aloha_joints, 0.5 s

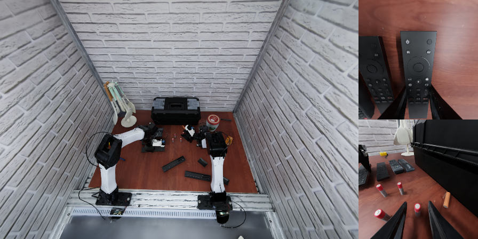R joints 7 133 63 46 -56 -19, 477 -115 34, 42 88 -24, 90 -43 -1, 42. L joints -26 116 80 -52 4 57, 335 123 24, 1 -8 -100, -99 -11 0, 40. Camera -112 -102 932, 63 2 -77, 3 -100 -1
[-0.445, 2.029, 1.400, -0.903, 0.061, 0.987, 0.43, 0.123, 2.319, 1.096, 0.806, -0.982, -0.338, 0.45]

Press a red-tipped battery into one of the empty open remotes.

[-0.445, 2.030, 1.406, -0.902, 0.065, 0.986, 0.32, 0.123, 2.319, 1.096, 0.806, -0.982, -0.338, 0.00]
